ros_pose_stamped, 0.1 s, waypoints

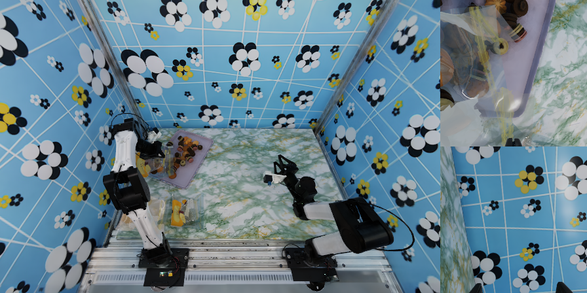R 369 -205 184, 95 32 6, -2 -12 99, 56. L 397 347 188, 22 -44 -87, -8 -90 43, 2. Camera -117 67 886, 63 0 -77, 0 -100 -1
right_pose: {position: {x: 0.3687, y: -0.2049, z: 0.1845}, orientation: {x: 0.432, y: 0.534, z: 0.613, w: 0.390}}
right_gripper: {position: 0.0560}
left_pose: {position: {x: 0.3971, y: 0.3467, z: 0.1884}, orientation: {x: 0.967, y: -0.015, z: 0.118, w: 0.224}}
left_gripper: {position: 0.0020}

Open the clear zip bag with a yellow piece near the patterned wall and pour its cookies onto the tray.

right_pose: {position: {x: 0.3687, y: -0.2049, z: 0.1785}, orientation: {x: 0.439, y: 0.536, z: 0.610, w: 0.385}}
right_gripper: {position: 0.0558}
left_pose: {position: {x: 0.4272, y: 0.3566, z: 0.1784}, orientation: {x: 0.980, y: -0.035, z: 0.131, w: 0.143}}
left_gripper: {position: 0.0000}
